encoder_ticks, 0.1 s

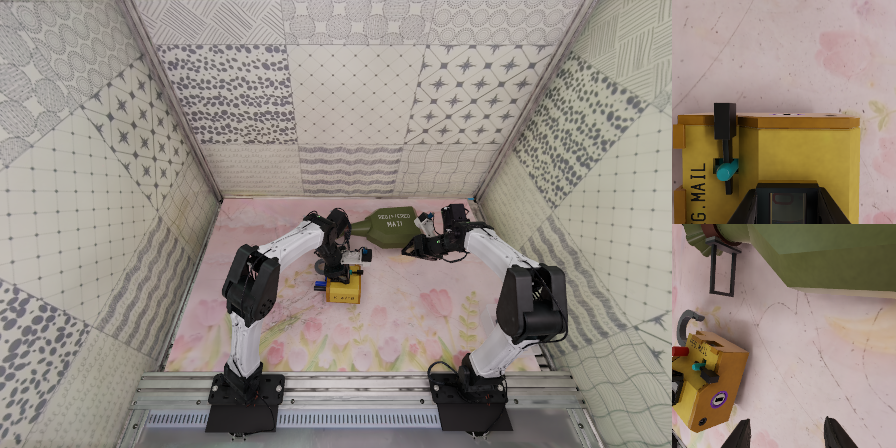R joints 3 98 71 -43 -36 4, 369 -185 126, 25 60 -76, 17 -80 -58, 43. L joints -33 114 92 -62 24 58, 297 28 97, -17 -41 -90, -99 8 15, 34. Camera -128 62 882, 63 0 -77, 0 -100 0
2088,3163,2860,1559,1642,2096,43,1671,3349,3098,1340,2326,2710,34

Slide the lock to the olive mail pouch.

2088,3163,2860,1559,1642,2096,42,1654,3362,3146,1400,2254,2643,0
